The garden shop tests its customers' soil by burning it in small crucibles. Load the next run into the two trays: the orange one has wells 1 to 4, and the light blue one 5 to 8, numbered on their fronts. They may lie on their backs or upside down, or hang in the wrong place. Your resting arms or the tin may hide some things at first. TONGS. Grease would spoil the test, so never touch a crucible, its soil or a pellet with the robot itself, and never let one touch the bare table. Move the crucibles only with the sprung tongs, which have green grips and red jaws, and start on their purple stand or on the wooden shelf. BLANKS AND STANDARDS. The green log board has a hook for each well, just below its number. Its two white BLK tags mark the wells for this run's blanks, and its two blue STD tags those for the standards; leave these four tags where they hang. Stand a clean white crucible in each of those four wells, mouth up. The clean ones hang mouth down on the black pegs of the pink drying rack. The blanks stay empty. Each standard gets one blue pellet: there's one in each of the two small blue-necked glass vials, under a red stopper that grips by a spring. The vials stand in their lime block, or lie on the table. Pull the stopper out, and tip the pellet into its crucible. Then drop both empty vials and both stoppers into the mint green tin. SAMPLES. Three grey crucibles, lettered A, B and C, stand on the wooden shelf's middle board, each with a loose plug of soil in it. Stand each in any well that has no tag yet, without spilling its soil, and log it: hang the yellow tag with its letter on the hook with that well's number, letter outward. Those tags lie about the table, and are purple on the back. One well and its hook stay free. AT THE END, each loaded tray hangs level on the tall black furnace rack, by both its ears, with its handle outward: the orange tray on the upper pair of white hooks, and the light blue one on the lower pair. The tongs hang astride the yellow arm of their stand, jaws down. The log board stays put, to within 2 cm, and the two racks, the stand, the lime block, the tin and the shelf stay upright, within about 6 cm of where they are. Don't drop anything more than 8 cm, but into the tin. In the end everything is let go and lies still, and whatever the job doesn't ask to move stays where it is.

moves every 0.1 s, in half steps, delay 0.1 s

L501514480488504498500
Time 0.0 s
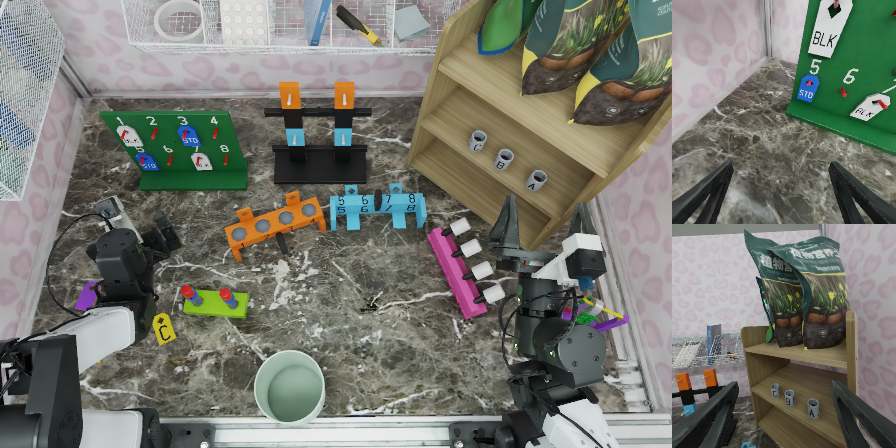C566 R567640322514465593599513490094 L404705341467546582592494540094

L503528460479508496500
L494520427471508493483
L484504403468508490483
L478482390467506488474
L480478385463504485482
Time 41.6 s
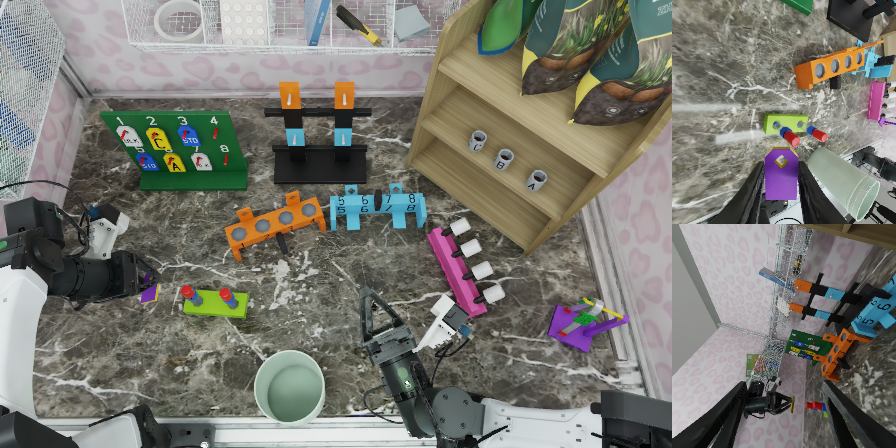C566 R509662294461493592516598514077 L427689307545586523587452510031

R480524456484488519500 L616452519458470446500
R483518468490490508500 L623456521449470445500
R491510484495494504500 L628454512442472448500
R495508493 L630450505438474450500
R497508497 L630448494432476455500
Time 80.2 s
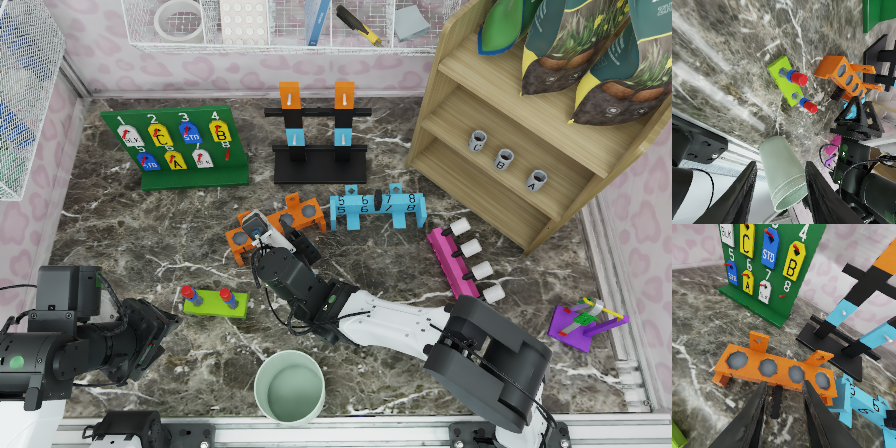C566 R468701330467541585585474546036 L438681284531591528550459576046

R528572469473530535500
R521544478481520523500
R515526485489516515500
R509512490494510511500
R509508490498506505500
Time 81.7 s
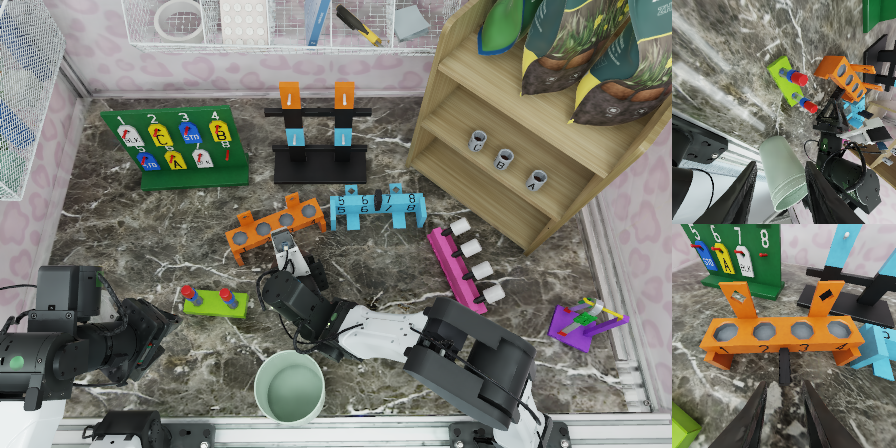C566 R472713325472549583594497534036 L438681284531591528550459576046

R500492500
R500494500
R498494501
R498494501
R498492501
R498494501
R498494501
R498494501
R498494501
R498496501
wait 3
R486496514502494504500
R475492528502488506500
R471500540502488506500
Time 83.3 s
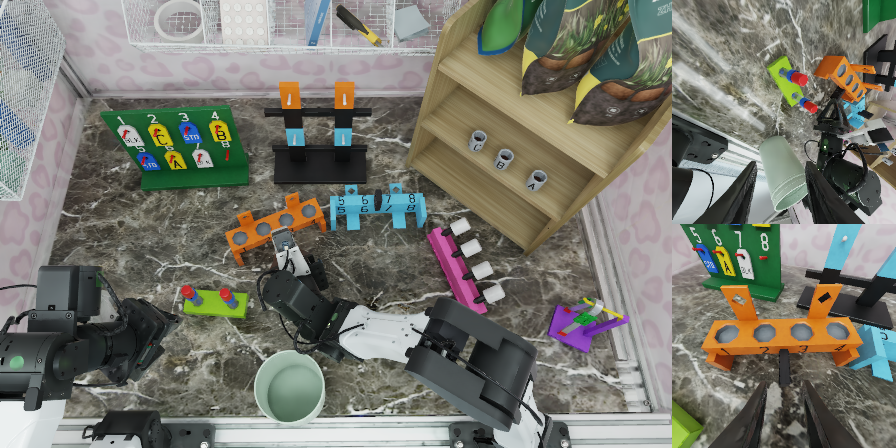C566 R471712326471548583594497534036 L438681284531591528550459576046

R470512549502492504500
R486538540498498496500
R501562523495500489500
R506558508494500490500
R503544507494500492500
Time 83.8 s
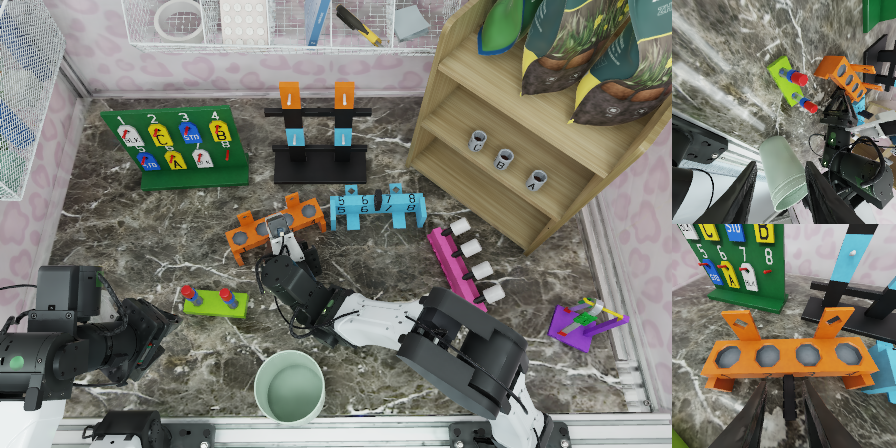C566 R468711331468546583593500536036 L438681284531591528550459576046

R503532507497500493500
R503532507498500494500
R503532507498500494500
R503532507498500494500
R502528506498500494500
R500514506
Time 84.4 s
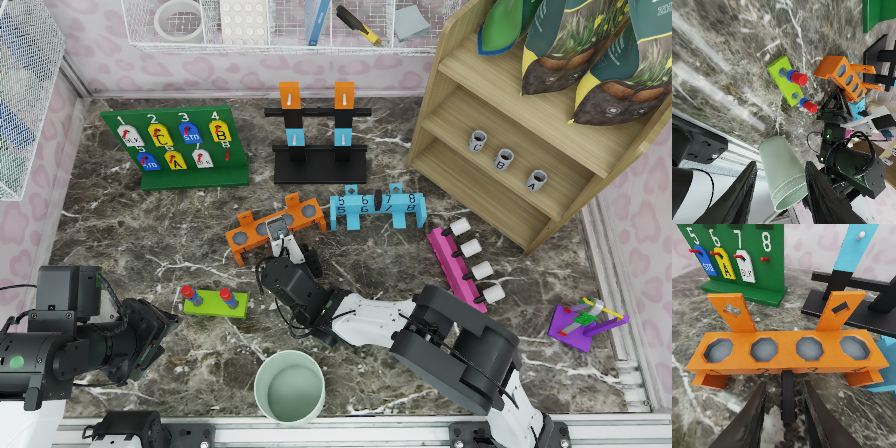C566 R468715332470548583594498535036 L438681284531591528550459576046

R497500503
R496496502
hold
hold
hold
R499500498498498501464
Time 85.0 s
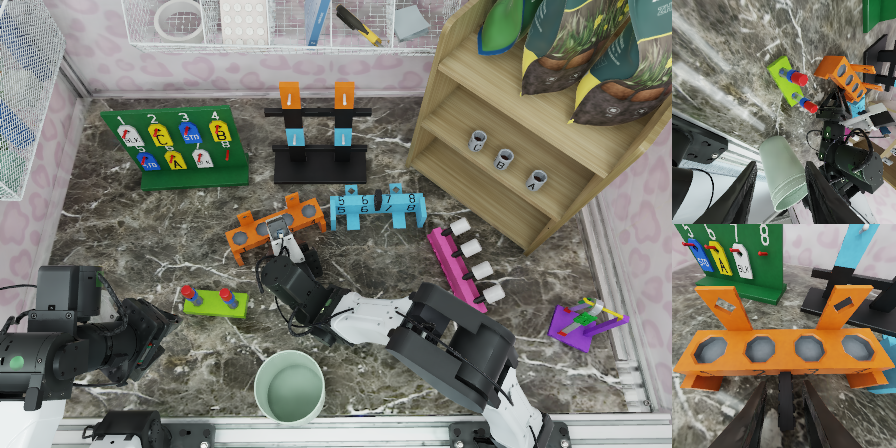C566 R468716332470548583594497535036 L438681284531591528550459576046

R500500500498498501464
R500500500500500500485
R502500499498500501489
R502500499498500501489
R502500499498500501489
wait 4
R504484498496500495490
R507468497494500492490
